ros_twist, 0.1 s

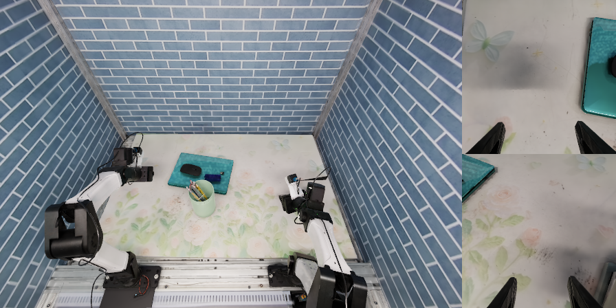R 285 -308 105, 72 22 -66, 30 -95 1, 54. L 397 337 112, 57 0 -82, 0 -100 0, 74. Camera -127 -58 886, 64 -1 -77, -1 -100 1

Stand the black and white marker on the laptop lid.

right_twist: {linear: {x: -0.072, y: -0.227, z: 0.041}, angular: {x: -0.05, y: -0.15, z: -0.83}}
right_gripper: {position: 0.055}
left_twist: {linear: {x: 0.000, y: 0.000, z: 0.000}, angular: {x: 0.00, y: 0.00, z: 0.00}}
left_gripper: {position: 0.074}
